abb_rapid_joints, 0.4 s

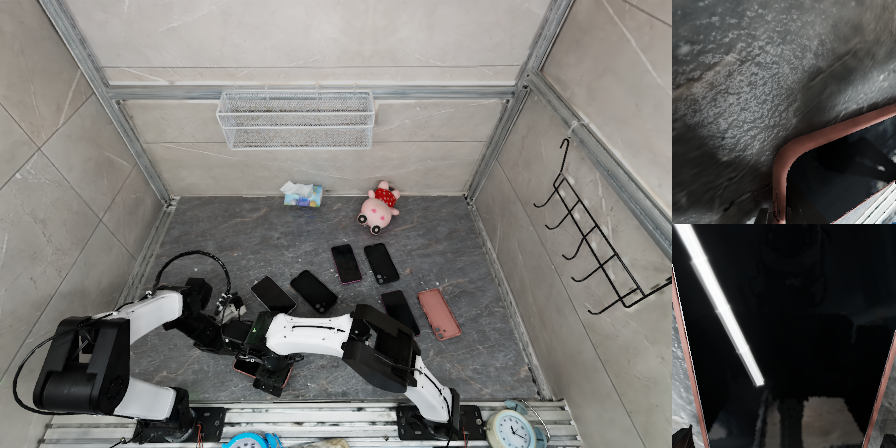R joints 74 122 91 -60 0 2, 116 76 22, -1 -2 -100, 94 -33 0, 86. L joints -4 85 37 -52 31 18, 164 208 22, -19 -51 -84, -27 -80 54, 10. Camera -117 -57 888, 64 -1 -77, -1 -100 0
T_ROB_R: MoveAbsJ [73.6,122.4,90.7,-59.7,0.1,2.2], vmax, fine, tool0;
T_ROB_R: g_MoveTo 86.2;
T_ROB_L: MoveAbsJ [-3.5,84.8,37.1,-52.2,31.5,18.4], vmax, fine, tool0;
T_ROB_L: g_MoveTo 9.8;

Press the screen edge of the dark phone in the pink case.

T_ROB_R: MoveAbsJ [73.6,122.7,90.7,-59.6,0.1,2.2], vmax, fine, tool0;
T_ROB_R: g_MoveTo 86.6;
T_ROB_L: MoveAbsJ [-3.7,84.8,37.1,-52.2,31.5,18.3], vmax, fine, tool0;
T_ROB_L: g_MoveTo 8.8;
